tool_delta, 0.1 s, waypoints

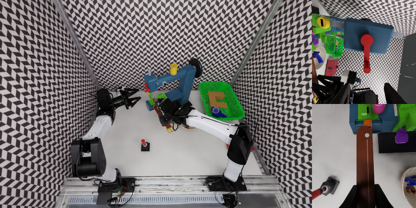R 37 703 451, -27 83 48, 89 2 46, 29. L -112 556 519, 89 0 46, -8 -99 15, 51. Camera 884, -1 78 63, 100 2 0

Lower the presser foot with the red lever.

R500500502499500501471 L500500499501501500499
